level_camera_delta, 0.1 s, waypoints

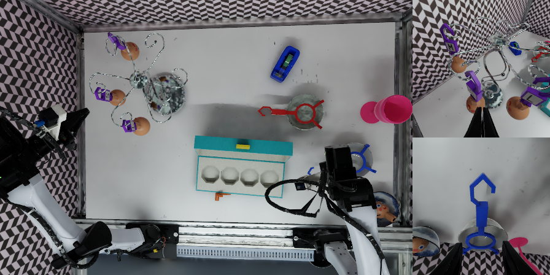R 298 946 -127, 19 98 6, -29 0 96, 45. L -388 732 46, 66 43 62, 69 0 -72, 0. Camera 1071, -10 99 -2, 100 10 0

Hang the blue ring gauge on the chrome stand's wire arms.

R499500500501500501499 L508487490503503495500
